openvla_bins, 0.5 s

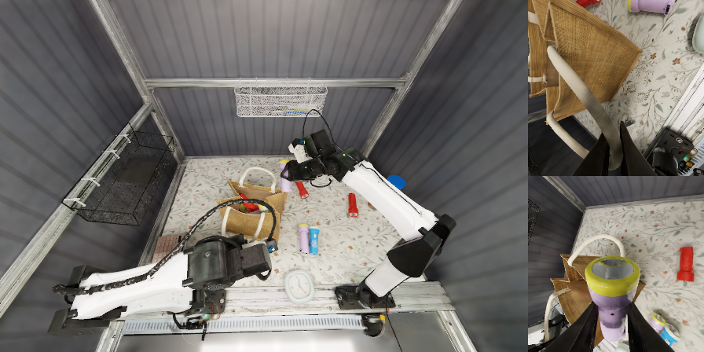R 88 -4 660, -54 17 83, 84 3 54, 34. L -69 227 565, 8 8 99, 27 96 -10, 10. Camera 796, 0 -63 -78

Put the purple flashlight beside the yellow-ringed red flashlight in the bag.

80 143 106 169 87 93 0 128 128 128 128 128 128 0
